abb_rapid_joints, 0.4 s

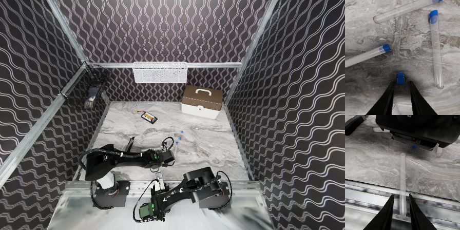R joints 107 111 62 -47 45 100, 22 18 27, 70 14 -70, 18 -98 -2, 30. L joints -70 99 52 -26 -23 -52, 179 7 25, 46 -12 -88, -24 -97 1, 31. Camera -135 -57 891, 63 0 -78, 0 -100 0
T_ROB_R: MoveAbsJ [107.4,111.4,62.4,-47.5,45.4,100.2], vmax, fine, tool0;
T_ROB_R: g_MoveTo 30.2;
T_ROB_L: MoveAbsJ [-70.3,98.6,52.4,-25.8,-23.3,-52.0], vmax, fine, tool0;
T_ROB_L: g_MoveTo 30.7;

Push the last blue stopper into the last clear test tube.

T_ROB_R: MoveAbsJ [107.3,113.6,62.3,-46.5,44.9,100.7], vmax, fine, tool0;
T_ROB_R: g_MoveTo 29.7;
T_ROB_L: MoveAbsJ [-70.2,99.2,51.0,-23.8,-23.1,-51.8], vmax, fine, tool0;
T_ROB_L: g_MoveTo 29.7;
